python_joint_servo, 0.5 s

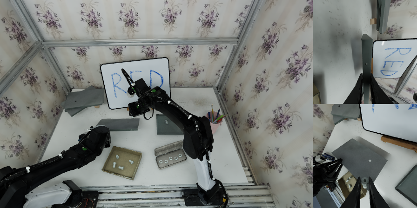R joints 37 117 111 -54 -16 13, 365 47 194, 23 53 -82, 55 -76 -35, 15. L joints -36 67 28 1 -28 -111, 307 187 120, 85 0 -53, 53 1 85, 12. Camera -146 -66 863, 65 -2 -76, -2 -100 0
right.servo_j([0.648, 2.048, 1.942, -0.935, -0.279, 0.220])
right.gripper.move(0.015)
left.servo_j([-0.627, 1.170, 0.495, 0.014, -0.494, -1.943])
left.gripper.move(0.012)

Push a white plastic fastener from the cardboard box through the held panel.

right.servo_j([0.624, 2.070, 1.853, -0.783, -0.338, 0.178])
right.gripper.move(0.000)
left.servo_j([-0.630, 1.229, 0.429, 0.134, -0.499, -1.942])
left.gripper.move(0.000)
